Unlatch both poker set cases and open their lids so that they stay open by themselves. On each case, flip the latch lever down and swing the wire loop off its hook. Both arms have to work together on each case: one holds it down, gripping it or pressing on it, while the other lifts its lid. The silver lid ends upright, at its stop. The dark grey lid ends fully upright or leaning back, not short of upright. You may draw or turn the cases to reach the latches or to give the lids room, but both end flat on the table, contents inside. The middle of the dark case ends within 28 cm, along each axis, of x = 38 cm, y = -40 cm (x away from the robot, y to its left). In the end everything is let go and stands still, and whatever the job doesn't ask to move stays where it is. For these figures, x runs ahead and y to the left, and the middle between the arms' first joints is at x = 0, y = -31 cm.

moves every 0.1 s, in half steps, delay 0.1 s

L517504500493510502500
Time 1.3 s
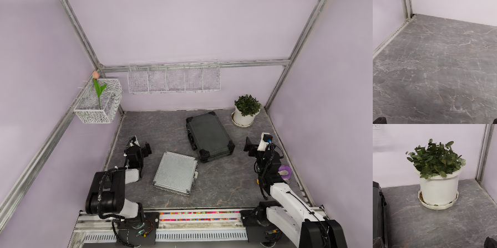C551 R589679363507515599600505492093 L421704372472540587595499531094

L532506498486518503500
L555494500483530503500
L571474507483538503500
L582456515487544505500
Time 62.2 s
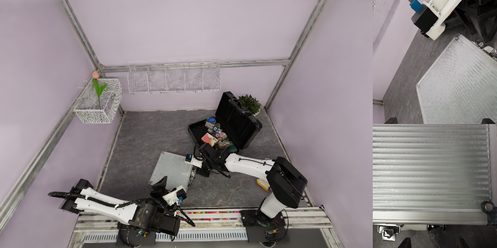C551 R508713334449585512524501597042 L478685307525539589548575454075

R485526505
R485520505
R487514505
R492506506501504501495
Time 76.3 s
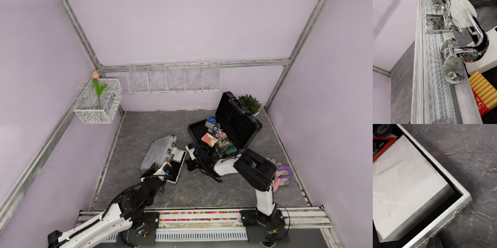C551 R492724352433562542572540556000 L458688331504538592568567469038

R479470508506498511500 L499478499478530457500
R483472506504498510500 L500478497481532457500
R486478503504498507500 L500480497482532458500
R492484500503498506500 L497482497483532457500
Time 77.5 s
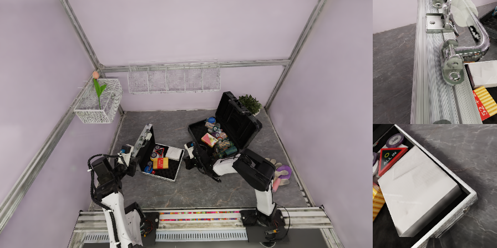C551 R489720354430556544570542558000 L432677339528546585594506466037

R504502498 L515504495495520476500
R504500498 L517504494497518480500
R504502498 L518506493497518483500
R504502498 L518506493498516484500
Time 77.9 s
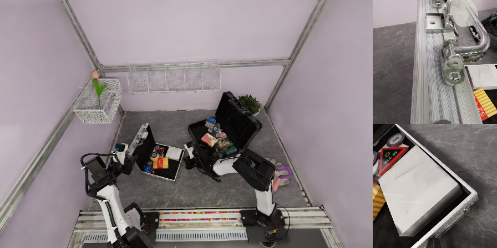C551 R489720354430556544570542558000 L429677340532545583594497465037

R504502498 L518506493497516486500
R504504501 L517508494495514485500
R504504501 L518508493494512483500
R506506500 L522508488495510485500
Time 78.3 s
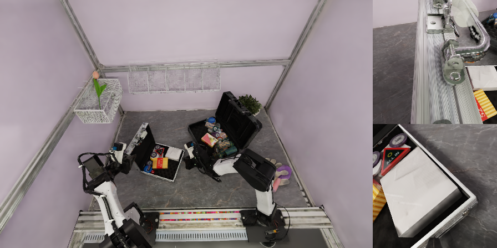C551 R488720354429556544569542558000 L427677341535544582593494463037

R506506500 L527508487495510487500
R504506501 L528512485494510486500
R504506501 L528512485494510486500
R504506501 L528512485494510486500
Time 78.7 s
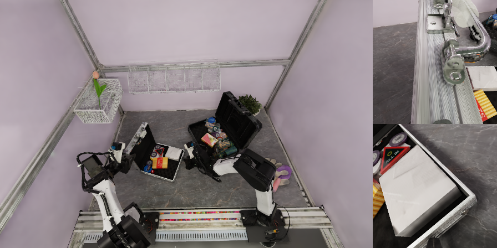C551 R488720353430556543570542558000 L427677342536544582593493463037

R503504500 L527512487495510487500
L525510488494508489500
L522510488494506489500
L520512488493506487500
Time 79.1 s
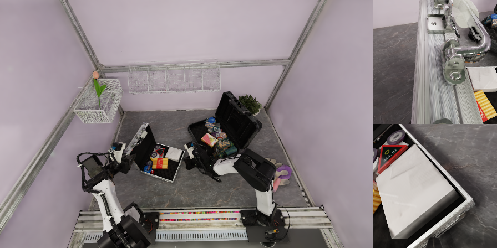C551 R489721353430557543570542558000 L427677342537543582592494462037

L520512488493504487500
R499496501 L518510490493504487500
R499494504 L518510490493504487500
R497494503 L517510491493502487500
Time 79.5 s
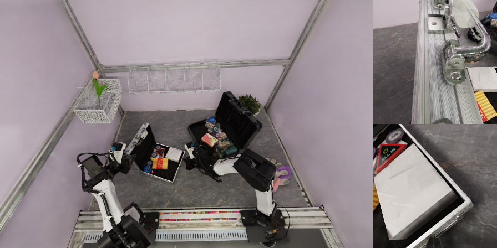C551 R489721353431558543570542557000 L427677341538543582592494461037

R496494504 L515510490493502487500
R496494504 L515510490493502487500
R496494504 L514510491493502487500
R496494504 L514510491493502487500
R496494504 L514510491494502489500
R496494504 L514508491494502489500
R496494504 L514508491494502489500
R496492504 L514508491494502489500
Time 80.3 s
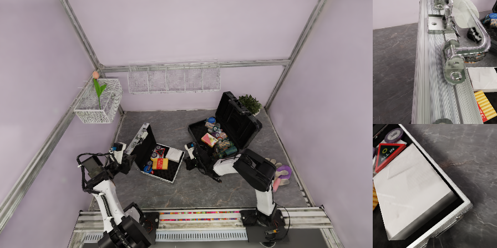C551 R489721353431558543570542557000 L428677341538543582592495460037

R496492504 L513506493494502489500
R496492504 L513506493494502489500
R496494504 L513506493494502489500
R496494504 L513506493494502489500
R496494504 L513506493494502489500
R496494504 L513506493494502489500
R496494504 L513506493494502489500
R497494503 L513506493494502489500
R507478498499502504500 L501504496497500497500
R518462495496504507500 L490504502499500507500
R519448485488510516500 L496504499499498513500
R519438474481516523500 L501504496500498520500
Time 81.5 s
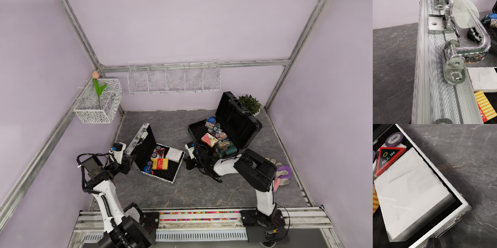C551 R490720353431557544571542557000 L428677341538543582592494461037

R513458454472520523500 L506506494504492531500
R518504435461520518500 L501512496504486542500
R512538421452520512500 L494514497505476555500
R511546422451522511500 L482514505511470569500
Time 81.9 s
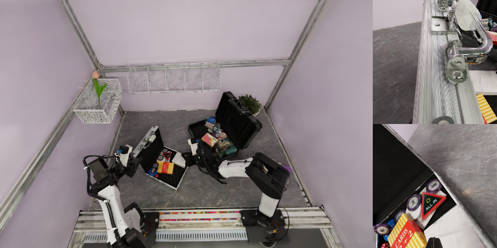C551 R487703350423541549563560549000 L438677337545541579588495452036

R504542429454522511500 L468514511517464580500
R500538434458520512500 L457512517523456586506
R486552462463516506500 L450508521527452587500
R474570489469514501500 L445508522530448584500
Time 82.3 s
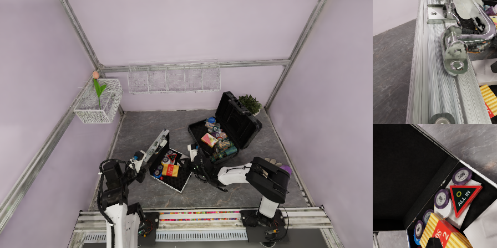C551 R482701341420537547555576534000 L450680332541545579584516448036

R475596512476512491500 L443510525532446580500
R476616516480508483500 L445512525534444577500
R496618502484504479500 L451516522536446576500
R511614491485502478500 L458520521538446576500
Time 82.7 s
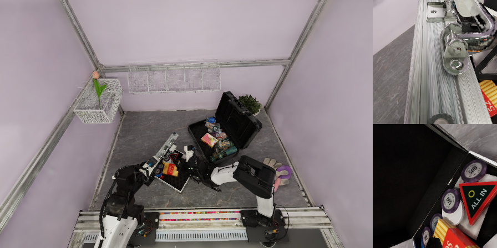C551 R475707343420535549552582526000 L457682330534544583576539448035

R518592487485502478500 L465528516538448576500
R519574485488500478500 L465532514538448573500
R521564484488500478500 L458528515535448564500
R521564484488500478500 L451528517532450559500
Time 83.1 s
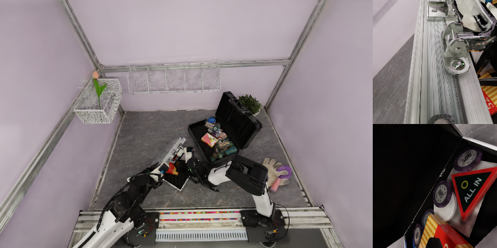C551 R475712344420535549551582525000 L464686329527540588566559453035

R522568483487500476500 L442526520527450550500
R522570483487500476500 L437522520522454541500
R522570483487500476500 L437520520518456536500
R522566485487500476500 L433514518515458531500
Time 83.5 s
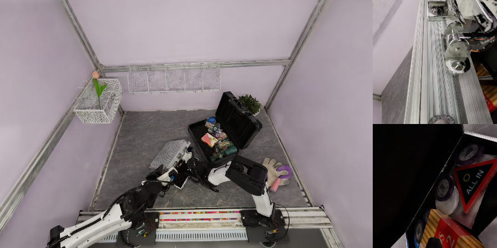C551 R474712344420535549552582525000 L468690328520536591557572460035

R522556488488500478500 L434514517513458529500
R522556485488500478500 L434516517513460529500
R521554487490500479500 L435520516513462529500
R521554487488498480500 L438522516513462529500
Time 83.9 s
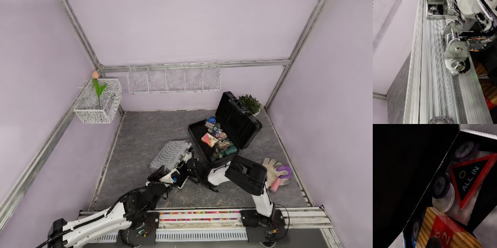C551 R475713344421536550552582525000 L469692328517535592553575461035

R519550485488498480500 L438520516513464527500
R519550485488498480500 L437516517512464525500
R519550485488498480500 L434514517512464522500
R519550485490498482500 L434512517512464520500
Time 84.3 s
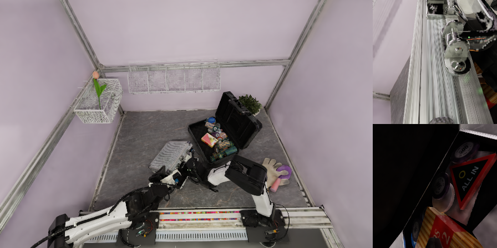C551 R475713344421536550553581525000 L469693328516534593550578462035

R519550485490498482500 L434512517512464520500
R519550485490498482500 L434512517512464520500
R519550485490498482500 L433510518512464520500
R519550485490498482500 L433512518510464521500
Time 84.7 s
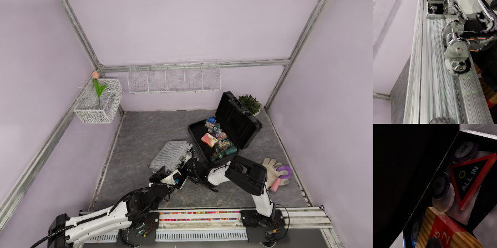C551 R475713344421536550553581525000 L469693327516534593550578463035

R519550485490498482500 L433510518510464521500
R519550485488498480500 L433510518510464521500
R519550485490498482500 L433512518510464521500
R519550485490498482500 L431512517510464521500
R519550485490498482500 L431512517510464521500
R519550485490498482500 L433510518510464521500
R500500500500500500500 L500500500500500500500
hold
L497504500
R501504499 L494504503
R501500499 L493502502493502496500
R501494499 L493502502486506489500
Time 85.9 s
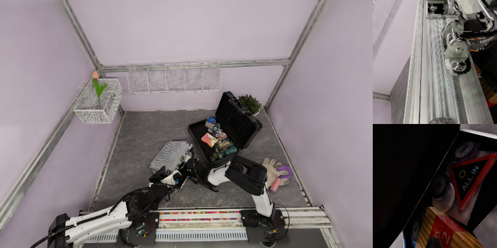C551 R475713344421536550553581525000 L469693327516534593550578462035

R514492494 L483488509484502479500
R529488489500502500500 L476480516485498475500
R556494479499504499500 L481484515490496482500
R576502470497504494500 L486490512494494489500
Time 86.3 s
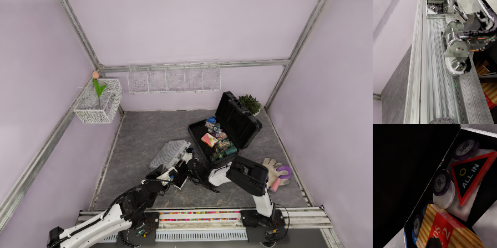C551 R476712342421536549553581525000 L467690329521538590557570457035

R565504476497506494500 L489496509498492496500
R552474483501508501500 L489496509503490500500
R549474486500510500500 L487496510506488500500
R544474486501510501500 L487496510507488501500
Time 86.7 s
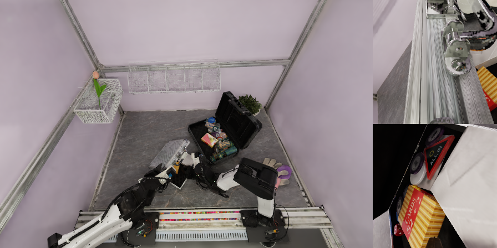C551 R487717337424543549558579521000 L466689329522539589558568456035

R531476488501510501500 L493500507510488507500
R520480491501510501500 L499506504514488511500
R511490497501508501500 L503512503516488515500
R506496503501506501500 L504512504517488517500
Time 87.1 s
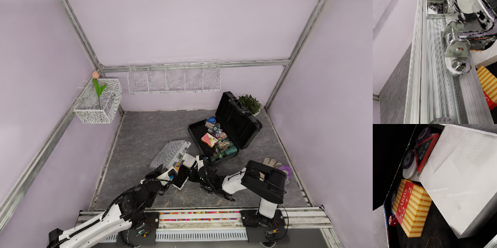C551 R494717333427546551561577517000 L468690328521538590555571457036

R500500506 L500510506514488514500
R502504504 L499508507512488511500
R502510504 L499508507510490507500
R502514504 L499510507510490507500
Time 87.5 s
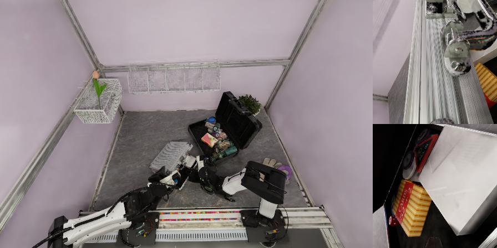C551 R494717333428545552561578517000 L469693327518536592549578460036

R503516503 L499510507509492505500
R504522501 L499510507509492505500
R507524501497502494500 L499510507507492504500
R508524500496502493500 L496508507506492503500
